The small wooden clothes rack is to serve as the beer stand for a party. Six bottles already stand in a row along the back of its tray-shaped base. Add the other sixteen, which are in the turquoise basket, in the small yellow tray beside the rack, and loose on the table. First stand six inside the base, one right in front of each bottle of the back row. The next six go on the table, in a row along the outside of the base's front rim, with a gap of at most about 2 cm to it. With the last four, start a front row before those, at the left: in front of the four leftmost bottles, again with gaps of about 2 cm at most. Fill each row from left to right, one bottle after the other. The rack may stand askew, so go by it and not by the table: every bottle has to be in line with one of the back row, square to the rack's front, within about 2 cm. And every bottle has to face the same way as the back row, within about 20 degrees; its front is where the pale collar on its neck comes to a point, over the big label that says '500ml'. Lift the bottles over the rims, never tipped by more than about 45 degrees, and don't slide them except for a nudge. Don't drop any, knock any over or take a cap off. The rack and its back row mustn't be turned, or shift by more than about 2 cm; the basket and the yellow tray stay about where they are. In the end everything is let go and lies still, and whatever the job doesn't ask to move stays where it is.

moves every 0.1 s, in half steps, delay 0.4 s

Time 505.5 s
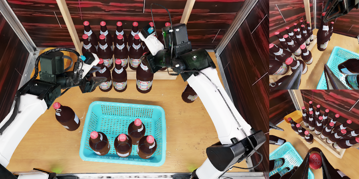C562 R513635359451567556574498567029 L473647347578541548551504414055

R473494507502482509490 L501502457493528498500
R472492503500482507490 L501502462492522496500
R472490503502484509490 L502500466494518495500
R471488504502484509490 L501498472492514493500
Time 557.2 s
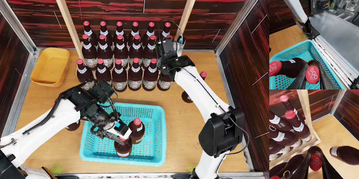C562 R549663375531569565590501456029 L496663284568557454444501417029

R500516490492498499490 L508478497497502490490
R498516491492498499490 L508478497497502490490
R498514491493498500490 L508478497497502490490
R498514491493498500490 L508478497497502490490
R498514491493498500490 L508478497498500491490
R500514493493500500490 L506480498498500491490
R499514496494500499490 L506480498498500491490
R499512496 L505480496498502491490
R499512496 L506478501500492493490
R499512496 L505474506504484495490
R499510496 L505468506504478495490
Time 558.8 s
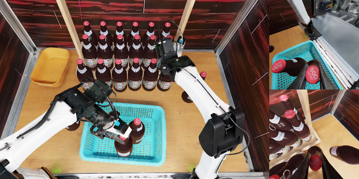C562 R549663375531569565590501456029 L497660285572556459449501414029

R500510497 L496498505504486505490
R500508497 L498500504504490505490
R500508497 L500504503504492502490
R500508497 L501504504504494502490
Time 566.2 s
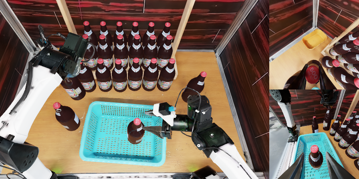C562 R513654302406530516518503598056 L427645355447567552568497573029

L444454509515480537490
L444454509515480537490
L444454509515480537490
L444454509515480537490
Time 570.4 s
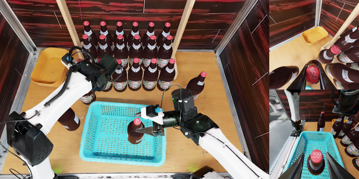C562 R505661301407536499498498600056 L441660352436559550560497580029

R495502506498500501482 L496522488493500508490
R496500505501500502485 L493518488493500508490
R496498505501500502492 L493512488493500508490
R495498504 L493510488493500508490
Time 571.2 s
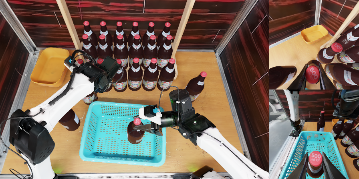C562 R504663302407536499498498600036 L442664353436559550560496580029

R500500500500500500492 L494510489494500505490
R500500500500500500493 L496510491494500502490
R500500500500500500493 L497510492493500500490
R498484501504498505472 L500510493493500500490
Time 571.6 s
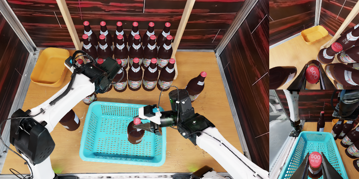C562 R504663302407536499498498600029 L442664353436557551560496580029

R494468502510496510490 L500510493494500499490
R494470502510496510490 L501510494494500499490
R494470502510496510490 L503510498
R494470502510496510490 L503508498
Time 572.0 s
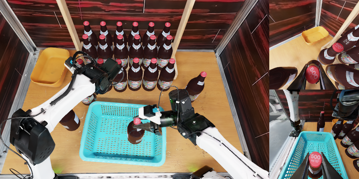C562 R504663302407536499498498600029 L441664352434556551560498580029

R494470502510496510490 L503508498
R496470501510496510490 L503508498
R496470501510496510490 L503508498
R496470501510496510490 L503508498
R496472501510496510490 L502508499
R496472501509496508490 L502508499
R494472499510496507490 L503508498
R494472499510494507490 L503508498
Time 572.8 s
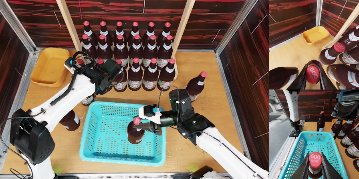C562 R504663302407536499498498600029 L440664352433556550559499581029

R496474501510496507490 L502508499
R497466502509504506490 L502508499
R498458507507514502490 L502508499
R497452510505518504490 L504508499
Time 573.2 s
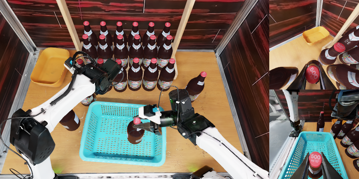C562 R504663303407536499499498600029 L440664352433556550559499581029

R496452511507520502490 L504506499
R495456516507518502490 L502506499
R494460519508518501490 L502506499
R495458524508518501490 L502506499
R495452524511518502490 L504506499
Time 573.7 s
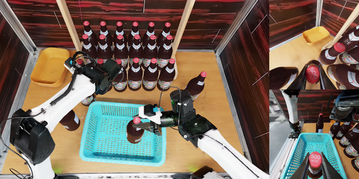C562 R503660302406535503502498600029 L440664352433556550559499581029

R495450521512516503490 L504506499
R496454518510516503490 L503506498
R495460514503516500490 L502506499
R495464514503514500490 L502506499
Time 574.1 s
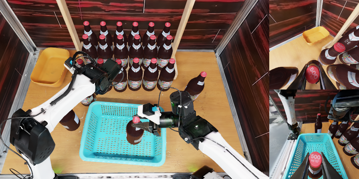C562 R503659303407536507507500600029 L440664352433556550559499581029

R498464514506512501490 L502506499
R501466514508512501490 L503506500
R501466514510510503490 L502506499
R501466514510510503490 L503506500
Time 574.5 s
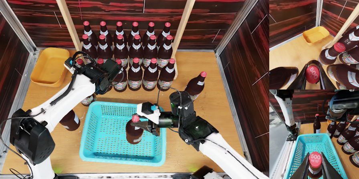C562 R502657303408537510511501599029 L440664352433556550559499581029

R500466513510508503490 L503506500
R501468512510506503490 L502504499
R500474510508504501490 L502504499
R499488506506502501490 L500504500
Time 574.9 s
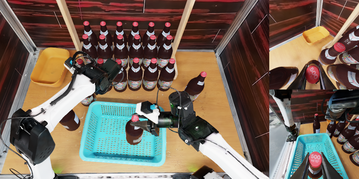C562 R502657303408537511513503599029 L440664352433556550559499581029

L500504500
R500508500 L500504500
R500506500 L502504499
R500506500 L502504499
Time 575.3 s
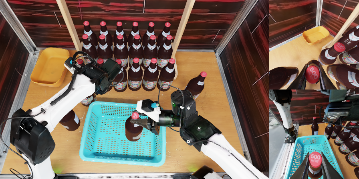C562 R502653305408535515516499599029 L440664352433556550559499581029

R500506500
R500506500
R500506500 L500504500499500498528
R500506500 L500504500499500498528
R500506500 L500502500499500498525
R500506500 L496490505505500504500
R500506500 L495482506508500507500
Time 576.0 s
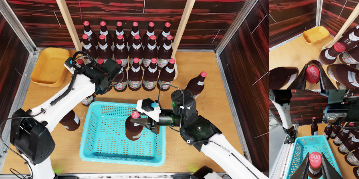C562 R502652305408536516516498599029 L441664352434556550559499581030

R500506500 L495482506509500506500
R500506500 L493482508509500506500
R500506500 L493484508509500506500
R500506500 L496486505505500504500
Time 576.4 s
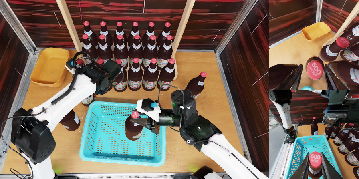C562 R502652305408536516516498599029 L442667351436561547560501580056

R500504500 L502476499
R500504500 L508468494504500502500
R500504500 L518450487
R499504498 L527436480
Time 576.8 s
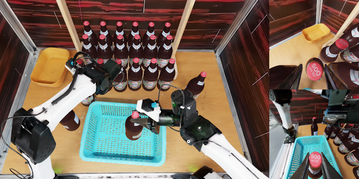C562 R502652305408536516516498599029 L441666351435558548560500580056

L531434475
L526444471
L515468474490504500500
L508482477486512498500
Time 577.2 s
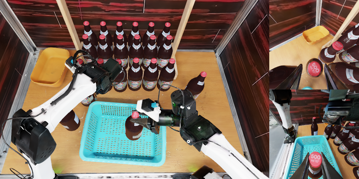C562 R502653305408536516516498599029 L443661351434557550560499580056

R497490502501504502490 L496486481484522495500
R493480508501510502490 L491478482483530487500
R486460518504518502490 L483468483483538480500
R481440529506528505490 L477462489483546477500
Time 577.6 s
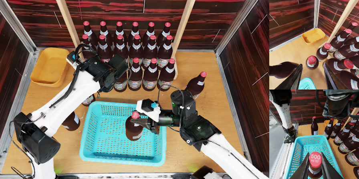C562 R502653305408536516516498599029 L447652349436556553562497578056

R476412542509538508490 L478474491483550480500
R472386553511546512490 L487484490485556483500
R479392553512542513490 L506494495489548488500
R483392557511548512490 L514498495493548490500
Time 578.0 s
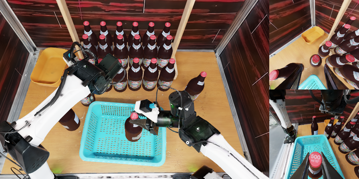C562 R500654304409538517518500598029 L444649345444561556572502570056

R485398561508554511490 L515498494497548490500
R487404560507552510490 L510500490498544491500
R488394564508556514490 L506490488504546489500
R491384569509562516490 L509486488507552490500
